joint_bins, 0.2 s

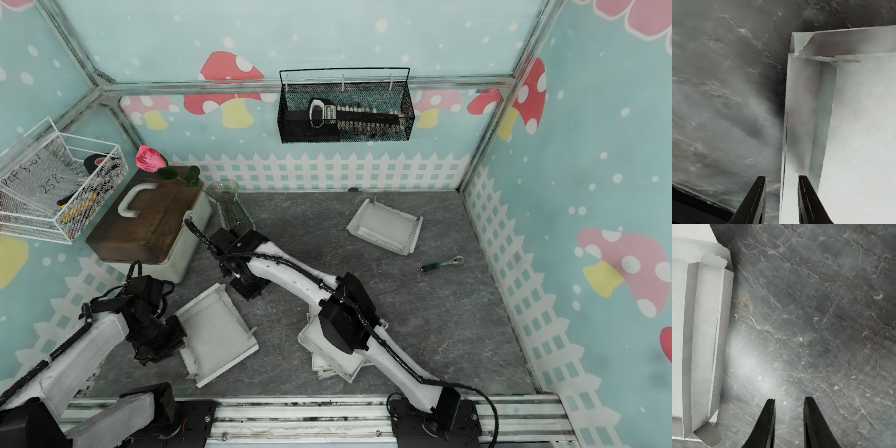R joints 58 146 142 -75 1 4, 293 141 78, 12 15 -98, 79 -61 0, 20. L joints 10 65 33 -59 0 -31, 145 328 41, -1 -1 -100, 66 -75 0, 21. Camera -53 -79 796, 62 0 -78, 0 -100 0

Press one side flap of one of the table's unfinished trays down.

128 128 128 128 128 128 53 130 130 121 136 128 131 55
